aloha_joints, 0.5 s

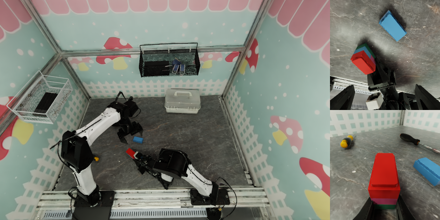R joints 67 133 36 83 13 3, 214 108 18, 57 79 -24, 81 -59 0, 31. L joints -28 110 97 -80 13 -57, 288 110 143, -15 -16 -97, 51 -86 6, 87. Camera -100 -79 898, 62 0 -79, -1 -100 -1
[-0.497, 1.923, 1.692, -1.401, 0.225, -0.997, 0.94, 1.170, 2.319, 0.636, 1.446, 0.228, 0.060, 0.33]

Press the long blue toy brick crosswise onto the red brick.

[-0.499, 2.297, 2.033, -1.532, 0.072, -0.258, 0.95, 1.170, 2.319, 0.636, 1.446, 0.228, 0.060, 0.00]
